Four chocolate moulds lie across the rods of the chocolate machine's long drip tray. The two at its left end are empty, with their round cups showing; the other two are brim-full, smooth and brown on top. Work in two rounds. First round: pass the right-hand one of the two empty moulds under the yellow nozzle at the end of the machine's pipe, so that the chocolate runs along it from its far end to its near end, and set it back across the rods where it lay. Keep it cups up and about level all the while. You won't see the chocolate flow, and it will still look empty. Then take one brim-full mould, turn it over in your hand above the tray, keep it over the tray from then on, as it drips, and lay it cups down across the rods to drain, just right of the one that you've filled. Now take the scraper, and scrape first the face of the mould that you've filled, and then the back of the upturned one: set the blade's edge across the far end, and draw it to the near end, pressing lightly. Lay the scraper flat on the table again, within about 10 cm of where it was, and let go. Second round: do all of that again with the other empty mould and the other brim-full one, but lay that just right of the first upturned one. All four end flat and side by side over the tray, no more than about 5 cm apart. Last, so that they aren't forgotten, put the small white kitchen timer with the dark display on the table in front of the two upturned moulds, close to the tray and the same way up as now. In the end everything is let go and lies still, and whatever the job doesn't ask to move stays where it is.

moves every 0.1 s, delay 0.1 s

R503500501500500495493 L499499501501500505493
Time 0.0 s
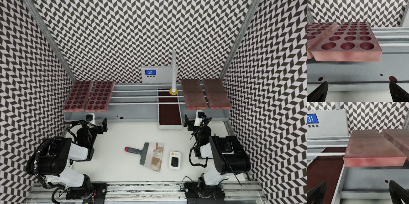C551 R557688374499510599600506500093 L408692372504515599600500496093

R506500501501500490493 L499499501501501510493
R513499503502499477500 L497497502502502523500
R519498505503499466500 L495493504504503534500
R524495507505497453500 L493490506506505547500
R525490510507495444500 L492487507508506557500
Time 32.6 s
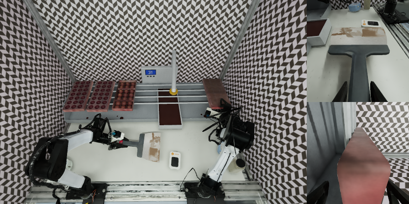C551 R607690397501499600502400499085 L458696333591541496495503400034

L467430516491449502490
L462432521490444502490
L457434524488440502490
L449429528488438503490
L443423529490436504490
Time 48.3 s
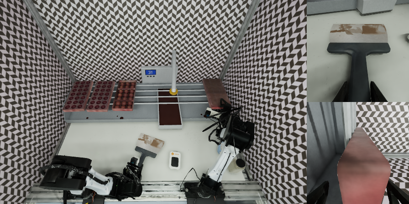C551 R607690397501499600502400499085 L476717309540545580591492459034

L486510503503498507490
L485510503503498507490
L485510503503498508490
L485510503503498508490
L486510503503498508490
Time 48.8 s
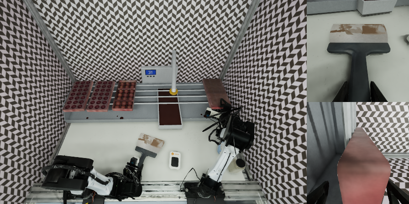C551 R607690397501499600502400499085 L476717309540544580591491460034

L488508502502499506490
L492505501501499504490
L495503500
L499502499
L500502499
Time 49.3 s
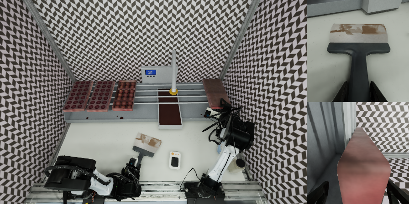C551 R607690397501499600502400499085 L472719310536544582592497461034

L501502499
L501502499
L501502499
L501501498
L501501498
L501501499
L501501499
L501501499
L501501499499501501540
L501501499499501501540
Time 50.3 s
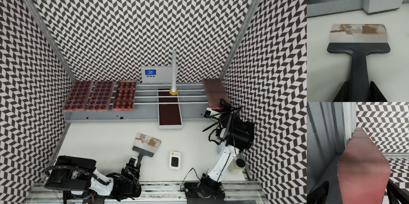C551 R607690397501499600502400499085 L472719310536544583592497462036

L501501499499501500539
L502499500500500499508
L502498501
L502497501
L502497501
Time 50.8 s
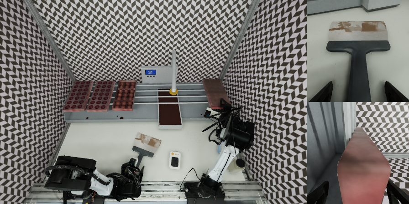C551 R607690397501499600502400499085 L472720310536546581592498461078

L502497501
L502494501
L502491501
L501480502
L499471503
L493466513499499503500
L486468522497499508500
L472478538494499515500
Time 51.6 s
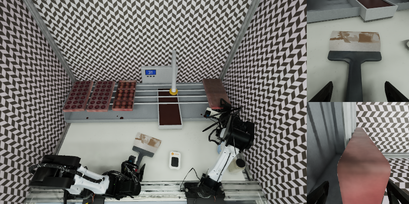C551 R607690397501499600502400499085 L473710312537544582592493462078

L465487547491500519500
L457493552490504520500
L455495551490508519500
L453489546494513516500
L454484541497517514500
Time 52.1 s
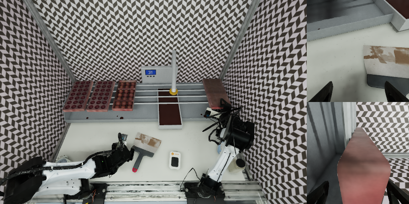C551 R607690397501499600502400499085 L455702335520556580596504473078

L453478534503519513500
L451473530507521514500
L449471525512522520500
L448472523516522525500
L447476522519522535508
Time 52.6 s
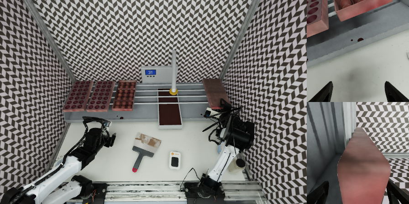C551 R607690397501499600502400499085 L426693351514556582592522469078

L445478525522521542508
L442481527524521549505
L440484530525520553500
L439479532528519556500
L439471535531519558500
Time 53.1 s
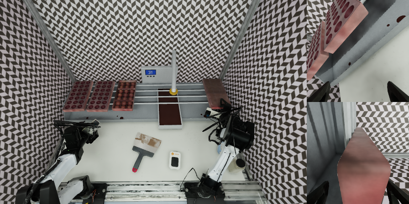C551 R607690397501499600502400499085 L396693359499547588565567464086

L442463539534518554500
L446458541536517551500
L457452548535515541500
L466449550533512534500
L482454549527510524500
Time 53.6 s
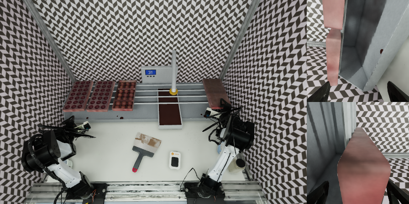C551 R607690397501499600502400499085 L370696373493525597519595477086

L491467545519507515500
L498480537512505508500
L502488532507504504500
L504494522504503502500
L502497514503501501500
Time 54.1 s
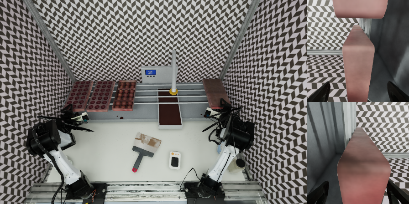C551 R607690397501499600502400499085 L365687390498506600502600495086

L501500507
L501501503
L502499502
L502498502
L502498502
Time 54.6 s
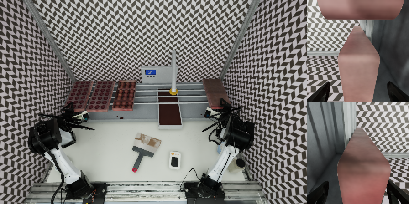C551 R607690397501499600502400499085 L365688392498505600502600495086

L502498502
L502498501
L501497501
L501497500
L501498500
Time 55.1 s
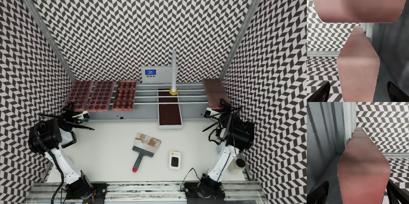C551 R607690397501499600502400499085 L365688393498504600502600496086

hold
hold
hold
hold
L500501500499500499460
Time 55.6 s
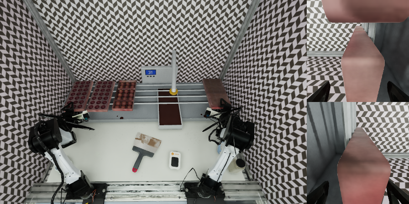C551 R607690397501499600502400499085 L365687393498503600501600497086

L500501500499500499460
L500501500499500500460
L500501500499500500460
L500501500499500500463
L500501500499500500478
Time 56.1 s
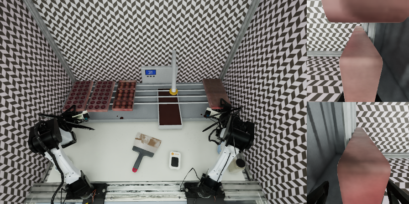C551 R607690397501499600502400499085 L365687393498503600501600497024

L500501500499500500478
L500501500499500500478
L500492500500500500490
L500484500
L500471500502500500490
L500459500504500500490
L500454500505500500490
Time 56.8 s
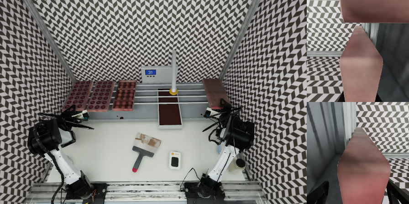C551 R607690397501499600502400499085 L366686393498506600503600494024

L499449501508500501490
L499453501509500502490
L499457501510500504490
L499459501511500505490
L500460501512500505490
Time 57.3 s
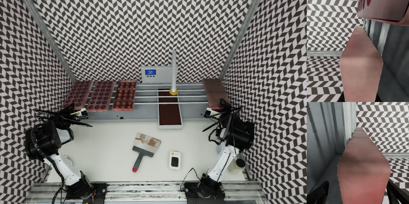C551 R607690397501499600502400499085 L366683393498510599506599490024

L500460501512500505490
L499460501512500505490
L499461501512500505490
L499462501512500506490
L499466501511500506490
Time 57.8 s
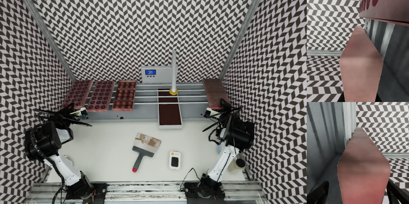C551 R607690397501499600502400499085 L366680393498509600507599491024

L500473500509500506490
L500482499507500504490
L500490499505500503490
L500496499503500502490
hold
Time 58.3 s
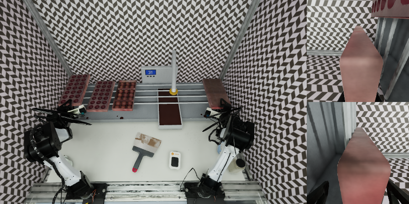C551 R607690397501499600502400499085 L365673393498500600503600500024

L500503500
L500505500
L500507500
L500507500
L500507500
L500507500
L500507500
L500506500
L507505496498501499490
L514503492498502499490
L533500482498505499490
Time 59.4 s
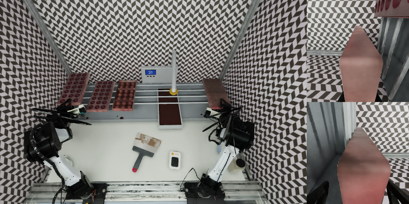C551 R607690397501499600502400499085 L366672393498499600502600501024

L549492473499507500490
L567483464501510501490
L575479459503512502490
L578485456503512502490
L577495456501512501490
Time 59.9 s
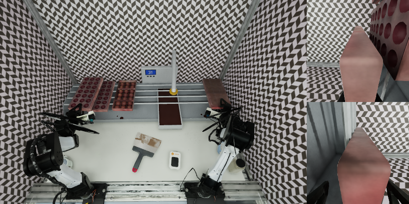C551 R607690397501499600502400499085 L390670381512500599503600499024

L575502456499511501490
L572505456498510500490
L570506457497509500490
L567507458497507501490
L566510459496506501490
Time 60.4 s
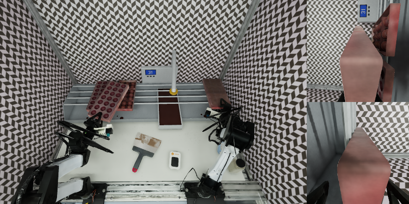C551 R607690397501499600502400499085 L426666362536496593502600503024

L563513461495505502490
L561515463494503503490
L559515464494501503490
L558512465496501503490
L558508468498500503490
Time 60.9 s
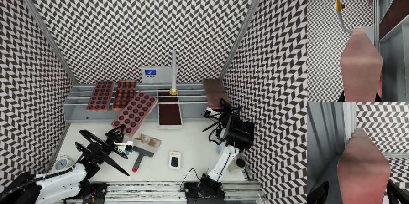C551 R607690397501499600502400499085 L461669341557500582501600499024

L552496474501499500490
L548482479504498495490
L534473487505497491490
L523474493504496491490
L509480500503495493490
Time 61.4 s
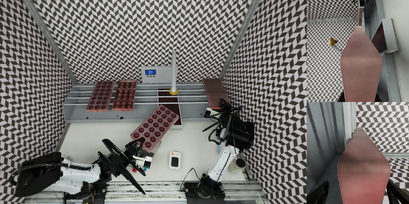C551 R607690397501499600502400499085 L485674327565507576494600497024

L501487504502495495490
L499492505501496497490
L500494503501498498490
L501494502
L502494501
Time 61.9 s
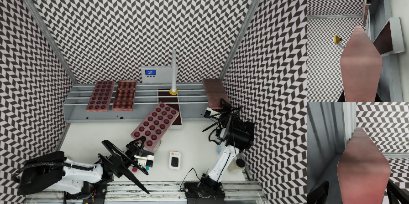C551 R607690397501499600502400499085 L485671328561503579498600498024

L502495501
L502496501
L501498500
hold
hold
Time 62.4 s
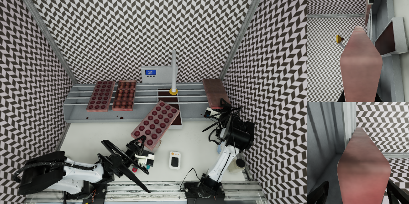C551 R607690397501499600502400499085 L486669328561501579500600499024

hold
L503500504
L506500508
L513500517
L519499525
L524498532
L527497535
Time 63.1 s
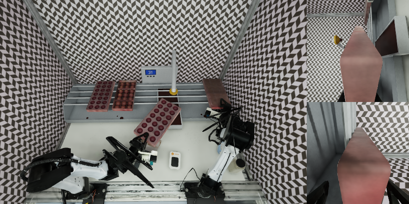C551 R607690397501499600502400499085 L490670334560502580498600499024

L529498535
L530499535500503499490
L530501534499503500490
L530501535499504500490
L529502535498504501490
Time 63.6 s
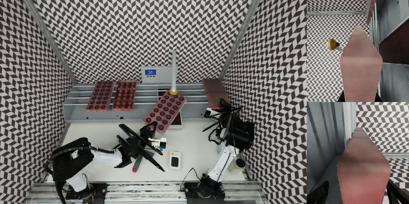C551 R607690397501499600502400499085 L501668350559500581500600500024

L528504536498503501490
L528506536497503502490
L529508536497503502490
L528508537496503502490
L528508538496503502490
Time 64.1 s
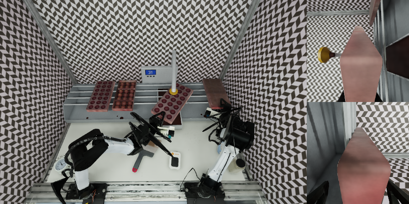C551 R607690397501499600502400499085 L513667365559498580500600502024

L525508539496502502490
L523508540496502502490
L518508542496502502490
L515508543496502502490
L501508538496502502490
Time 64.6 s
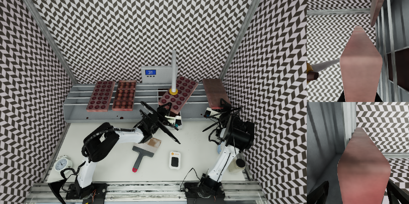C551 R607690397501499600502400499085 L523667381560499580500600501024

L489509532496501502490
L466509515496499501490
L449507503497496500490
L431505488497493500490
L419491479499490498490
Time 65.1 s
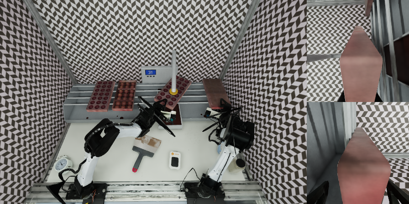C551 R607690397501499600502400499085 L514675390557506582495600496024

L413470482504487494490
L411458487507486491490
L407463497507485491490
L404473502506485493490
L405481503504485494490
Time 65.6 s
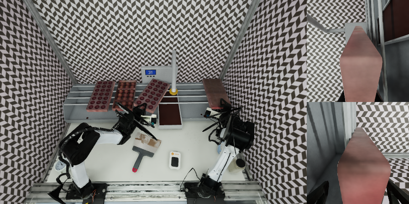C551 R607690397501499600502400499085 L481673385543508590494600494024

L409487501503487495490
L414488498503490496490
L417487496504492496490
L418487496504492496490
L419487496504492496490
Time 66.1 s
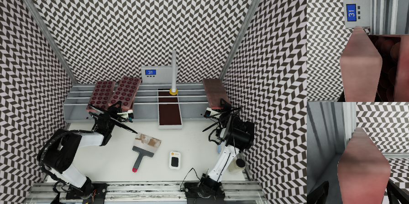C551 R607690397501499600502400499085 L441672389522508597497600493024

L421488496504493497490
L422490495504493497490
L424491495503494498490
L425492495503494498490
L430495497503496498490
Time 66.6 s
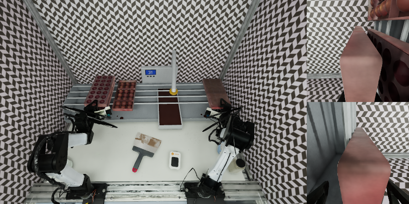C551 R607690397501499600502400499085 L404671390503506600499600494024

L434496502503498498490
L441501507503502498490
L446505509502504498490
L458513507502506499490
L467519506502506499490
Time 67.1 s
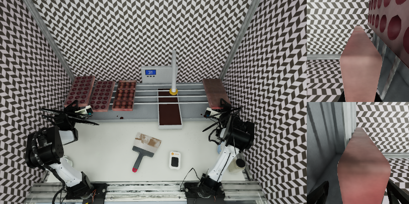C551 R607690397501499600502400499085 L373673391494505600501600495024

L482524503502506499490
L492528501502506499490
L500522499502505499490
L502516499503504499490
L501507498503503500490
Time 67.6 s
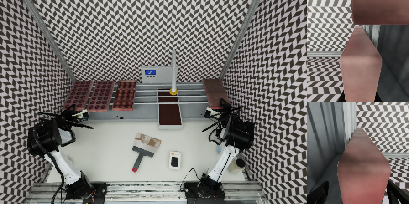C551 R607690397501499600502400499085 L366686393498506600501600494024

L500506498
L499504497
L498503497
L498503497
L498503497
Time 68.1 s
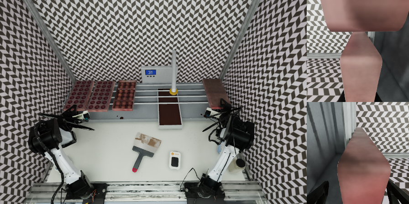C551 R607690397501499600502400499085 L366687393500504600500600496024

L498503497
L498503497
L499503498
L500503499
L501503499
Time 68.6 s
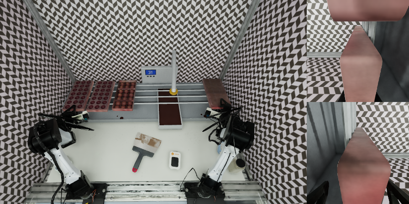C551 R607690397501499600502400499085 L366687393500503600501600497024

L501503499
L501502499
L501502499
L500502499
L501502499
L501502499
L500502499
L500502499
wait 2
R500500500500500500460 L500501500500500499540
R500500500500500500460 L500501500500500499540
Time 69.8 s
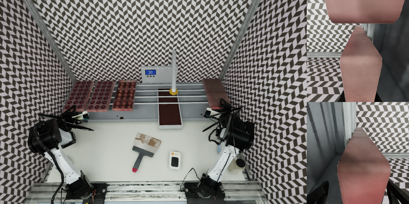C551 R607690397501499600502400499076 L366687393500503600501600497027

R500500500500500500460 L500503500499500499540
R500500500500500500460 L500515501494500496519
R500500500500500500462 L499520501491500495514
R500503500499500501477 L499520501491499495505
R500503500499500501477 L499519501492500495500
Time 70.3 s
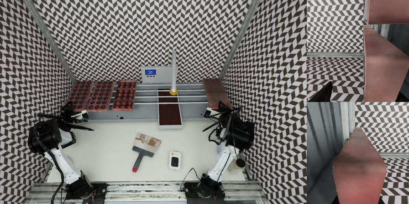C551 R607690397501498600502400498024 L366683392500497600498600503080

R500503500499500501477 L500516501493500496500
R500503500 L500512501495500497500
R500494500 L500509496496500498500
R500486500501500501490 L500505491
R500475500 L501503482
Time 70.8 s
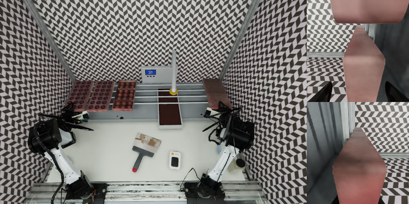C551 R607690397501498600502400498024 L366687392500503600502600497080

R500466500503500500490 L502500476
R500462500504500500490 L503494476
R500461500505500499490 L503488479503501503500
R500460501507500499490 L504486482504501504500
R500459501508500498490 L504487484504501504500
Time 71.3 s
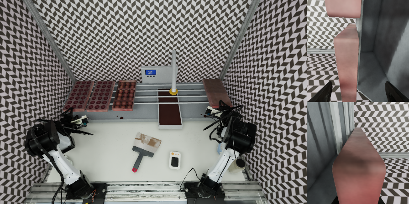C551 R607687397501502600504400502024 L365691384498508600505600492080

R501458502509500498490 L504489486504502504500
R501457502510500497490 L503489488504502504500
R501457502510500497490 L503489490504502504500
R501458502511500497490 L504488490504501504500
R501459502511500497490 L504488490503501504500
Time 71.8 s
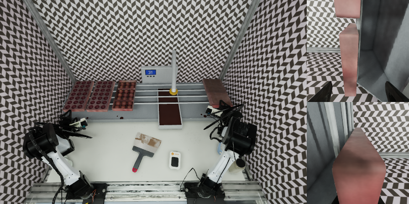C551 R607686396502504600505400504024 L365691380499508600505600492080

R501459503511500497490 L504489489503501504500
R501459503511500497490 L502489492503501504500
R501459503511500497490 L503491495503501504500
R501460503511500496490 L503492497503501504500
R501462502511500495490 L503492497503501504500
